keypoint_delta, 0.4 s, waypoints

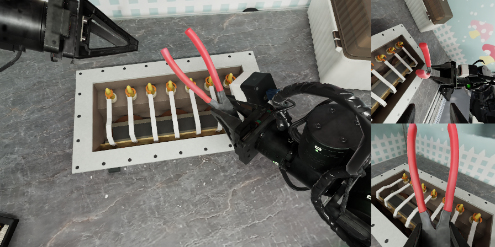R 71 369 204, -64 29 71, 72 -8 69, 32. L -83 252 232, 87 47 13, 47 -74 -48, 42. Camera 565, 1 91 42, 100 -1 0

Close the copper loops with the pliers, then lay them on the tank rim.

R494492501508480513460485471 L500500500502497498498503502
